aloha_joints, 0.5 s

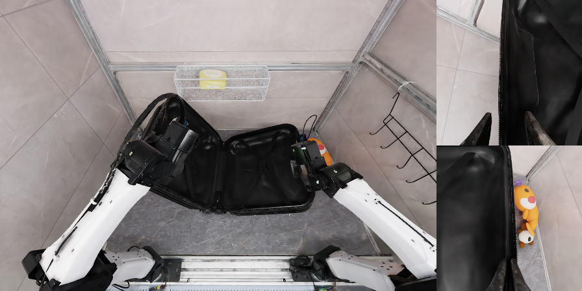R joints 24 71 63 -45 39 5, 327 -277 247, 68 -38 -62, -11 -90 43, 6. L joints -36 77 97 -75 -59 10, 299 266 397, 74 52 -44, -4 -61 -79, 40. Camera -48 63 802, 64 0 -77, 0 -100 0
[-0.627, 1.349, 1.699, -1.316, -1.024, 0.180, 0.43, 0.412, 1.236, 1.108, -0.779, 0.672, 0.095, 0.07]

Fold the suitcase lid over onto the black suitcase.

[-0.430, 1.221, 1.723, -1.161, -0.657, 0.561, 0.00, 0.383, 1.247, 1.042, -0.760, 0.617, 0.080, 0.00]
